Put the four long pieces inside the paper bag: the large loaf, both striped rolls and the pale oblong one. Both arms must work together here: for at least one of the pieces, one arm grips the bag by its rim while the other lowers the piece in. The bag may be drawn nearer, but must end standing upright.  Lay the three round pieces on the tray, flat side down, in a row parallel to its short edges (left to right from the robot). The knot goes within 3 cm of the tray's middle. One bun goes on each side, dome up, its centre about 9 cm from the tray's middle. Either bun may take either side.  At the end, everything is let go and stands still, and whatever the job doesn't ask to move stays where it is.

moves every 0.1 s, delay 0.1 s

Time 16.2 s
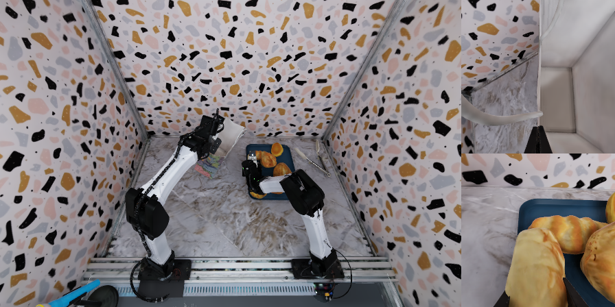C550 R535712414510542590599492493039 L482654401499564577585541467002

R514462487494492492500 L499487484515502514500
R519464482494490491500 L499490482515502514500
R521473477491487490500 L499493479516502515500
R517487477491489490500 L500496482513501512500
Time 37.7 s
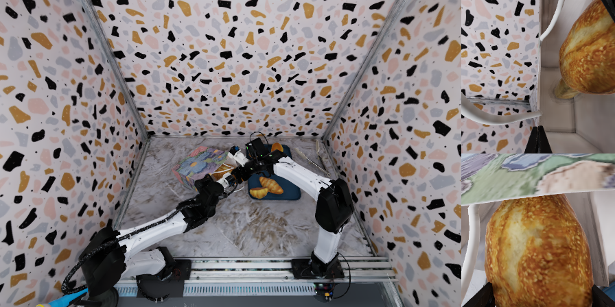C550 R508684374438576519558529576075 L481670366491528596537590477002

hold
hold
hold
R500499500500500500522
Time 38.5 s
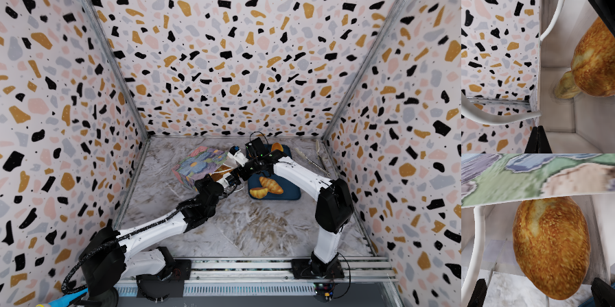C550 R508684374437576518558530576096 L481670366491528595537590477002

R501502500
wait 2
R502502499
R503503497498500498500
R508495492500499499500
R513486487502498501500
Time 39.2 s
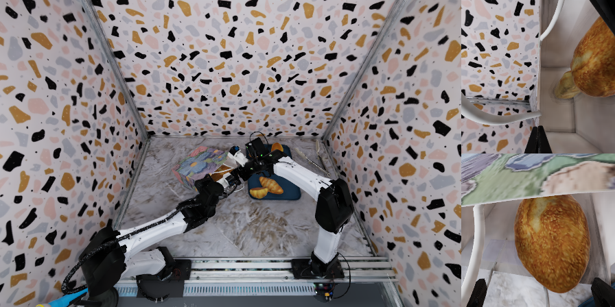C550 R508684374438576517558530576096 L481670366491528595537590477002

R520475492508495505500 L502504499498502500500
R525465495513493508500 L503507498496503500500
R534465507517494510500 L502507499494504499500
R538472514518495510500 L501506500492505498500
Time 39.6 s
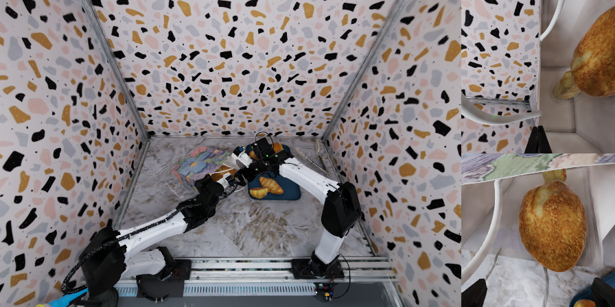C550 R513680372435574518554528579096 L481670366491529595536590476002

R539481516518495509500 L499505502490505496500
R525486510514495507500 L500505501491505496500
R524489508514494506500 L498503503490505494500
R528490507516494506500 L495500506489505493500
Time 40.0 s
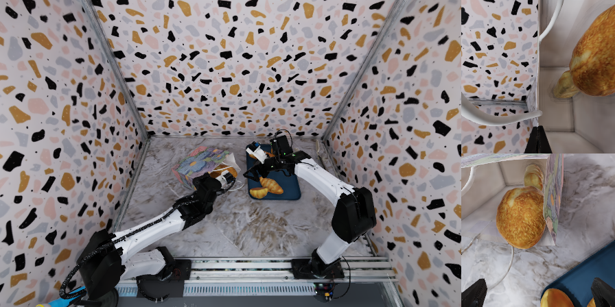C550 R527677379430566527552522582096 L479668367493533594539588472002

R536492507516495507500 L492496509488505490500
R530491506514496506500 L496500505490505492500
R528492504514496505494 L496500505490505492500
R528496500515495505494 L495499506490505492500
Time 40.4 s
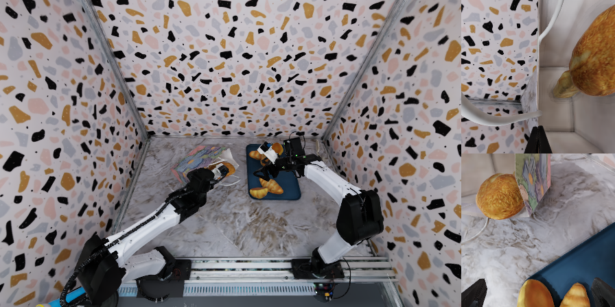C550 R537678382428561532551517584095 L475665370495539592545583467002

R534501498515495505491 L492496509488505489500
R528499499513496504495 L497500505490505491500
R527500498513496504500 L497500506490505491500
R527502494513496505500 L495500507490505491500
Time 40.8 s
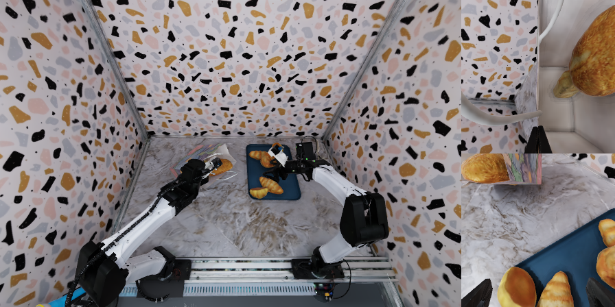C550 R548682383426556536550512585086 L471662374499544590551577462002

R532508491512496505500 L492497510489505489500
R525504493511497504500 L497500506491505491500
R523506492510497504500 L497501506491504491500
R522509489510498504500 L495500507490504491500
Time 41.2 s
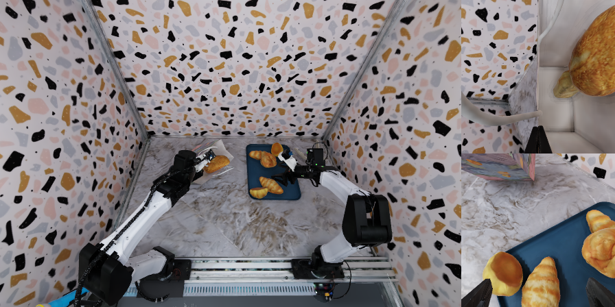C550 R558686382424551540551508586086 L466659377502550587556571458002

R527517485508499505500 L492499511489504489500
R523512488507500504500 L496500507491504490500
R518513489506500504500 L494501508490504490500
R515518488505500505500 L490500510489504489500
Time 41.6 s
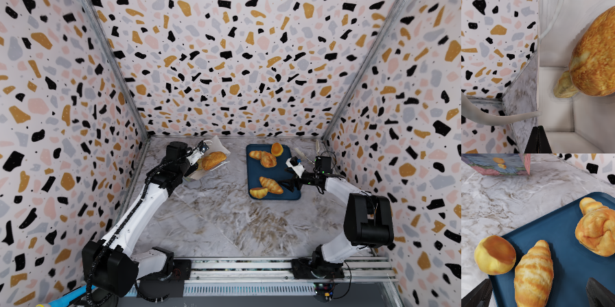C550 R568693380423547544553506585086 L461657382506555583562563454002

R512521486503500505500 L490500510489504489500
R507524486500500505500 L487501512488504487500
R499525488498499504500 L485501513487504486500
R496518490499498503500 L480502517486504484500
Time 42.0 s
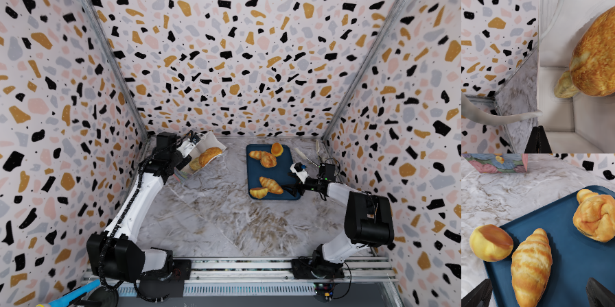C550 R571699377423544545554508584086 L455655387511560579568553450002

R496511492499498503500 L479503517485504484500
R497503494 L480505516485505484500
R497502493 L481507515485505484500
R497503493 L482509514485506484500
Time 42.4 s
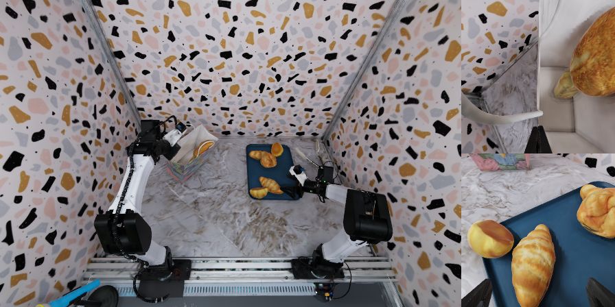C550 R570701376422543545553508584086 L443655397520568570577533446002

R497504492 L483510513485506484500
R498504493 L484513510484506483500
R498503495 L485515508484506483500
R499501498 L487513507485506484500
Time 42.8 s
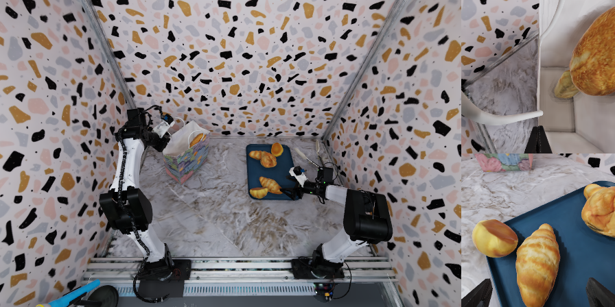C550 R570702375421543544552510585086 L434658403528573563582516445002

L491511505487507486500
L495508503490507489500
L500505498493507492500
L502502498496506495500
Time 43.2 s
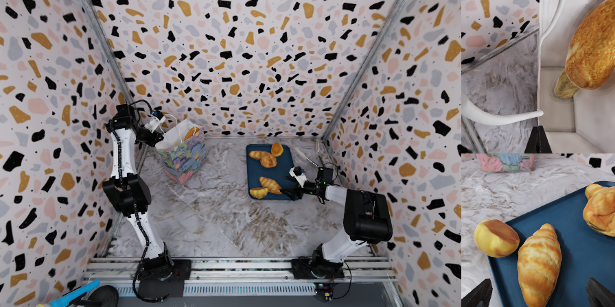C550 R570702374420542544552510585086 L426660409536575555583500445002

L503502499498506496500
L502500501499505496500
L502501502500505497500
L502500503500505497500
